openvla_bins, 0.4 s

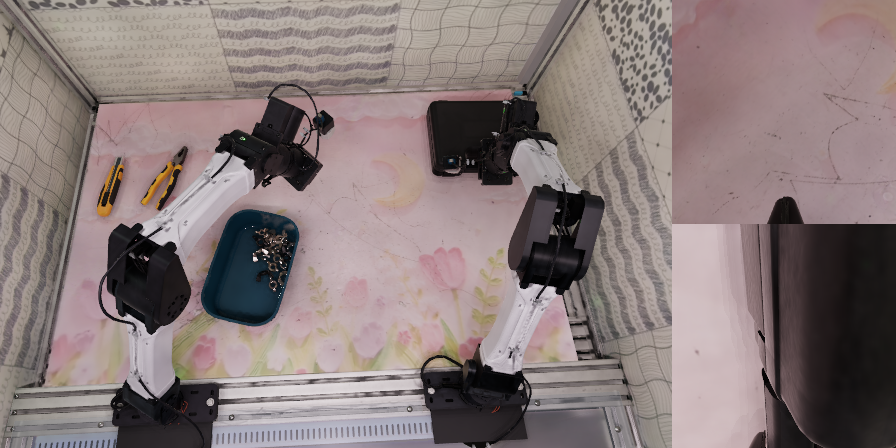R 355 -133 1017, 1 4 100, 0 -100 4, 23. L -55 -121 903, 37 -3 93, 71 66 -26, 0. Camera 924, 0 -38 -92

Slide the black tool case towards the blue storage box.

119 132 125 127 126 123 48 128 128 128 127 128 129 1
